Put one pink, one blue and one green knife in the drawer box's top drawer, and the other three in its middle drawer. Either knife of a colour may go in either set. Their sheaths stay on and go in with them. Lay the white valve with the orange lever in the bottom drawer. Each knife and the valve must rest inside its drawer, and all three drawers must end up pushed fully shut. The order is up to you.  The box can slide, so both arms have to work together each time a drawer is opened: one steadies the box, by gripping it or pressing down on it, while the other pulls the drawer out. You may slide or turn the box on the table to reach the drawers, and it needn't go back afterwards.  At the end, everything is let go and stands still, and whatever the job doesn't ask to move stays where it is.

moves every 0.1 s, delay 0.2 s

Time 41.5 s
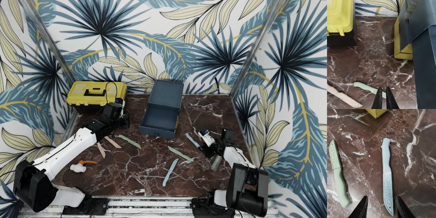C553 R555718347458578547579506561039 L450681367517571568598485490009

R495512531511502498500 L438542468501461503514
R497510524509502499500 L437540468501460503509
R498509517507502499500 L438538469501461504512
R497511514506501499500 L439538468500462504508
R497507509504500499490 L446532472500467504508
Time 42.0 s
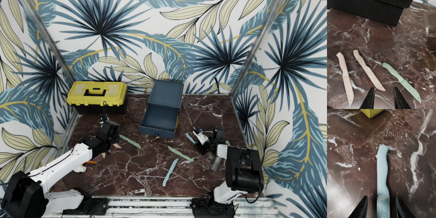C553 R552727355458576550579502562039 L431697354488574566596491527028

R498503507504500499490 L454526475500472504500
R499500504503500499465 L469515483501481503500
R499501502502500500470 L480510487500488503500
R499501501501500500483 L487507490499493503500
R499501501501500500483 L489506491498495504500
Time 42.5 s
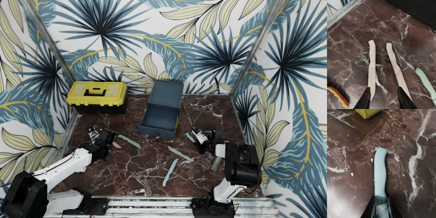C553 R551729359459574553579499561018 L415707346464574557580492560039

R499501501501500500483 L490507491498496504500
L490507491498497504500
L491507491497497504500
R499490499 L494504494498498503500
R499478498 L497501497
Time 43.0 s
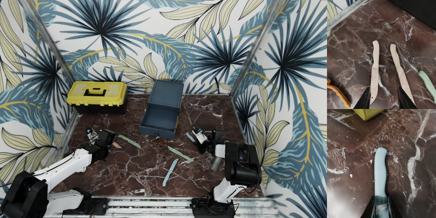C553 R551729359459573555579498561018 L413708345461573556578493563039

R499459498 L499501498
R499440501502501500490
R498422504504503501490
R496417500503504502490
R493417495500505503490
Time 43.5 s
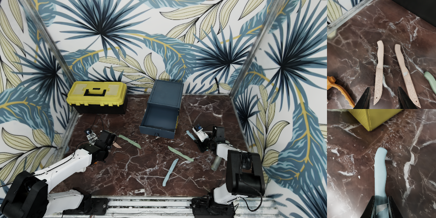C553 R551722358460574554579498561018 L412708344459573555577495564039

R491418492498505504490
R486420490497505503490
R481421490497504503490
R473425491497503502490
R467428493497503502490
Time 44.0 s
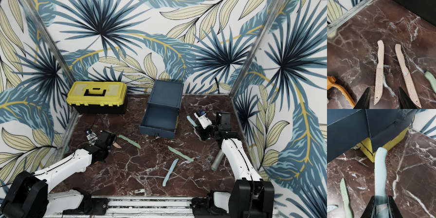C553 R547688362460568562581496558018 L412709344458573555577495564039

R455443498496502501490
R446458503495502500490
R439485509493502498490
R438500514493503497490
R441508518495504497490
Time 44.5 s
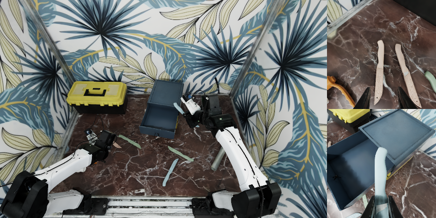C553 R524661363455567559578498563018 L412709344458573555577496564039

R444507521498504497490
R456500520501504498490
R465493519503504500490
R483485515505504501490
R495482511505504502490
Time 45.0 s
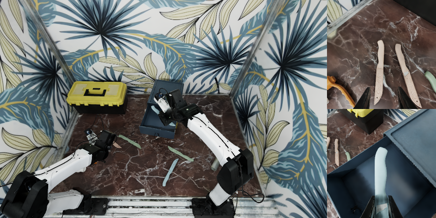C553 R498670368458576549575500566018 L412709344458573555577496564039

R502480508505503502490
R502480507505503502490
R502481506505502502490
R502483505505502502490
R502486504504501502490
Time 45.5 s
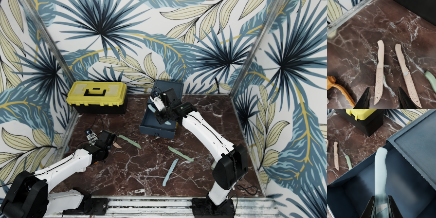C553 R494670370459576550577499564018 L412709344458573555577496564039

R502489503503501502490
R501489502503501502490
R500491501
R500493500
R501494500
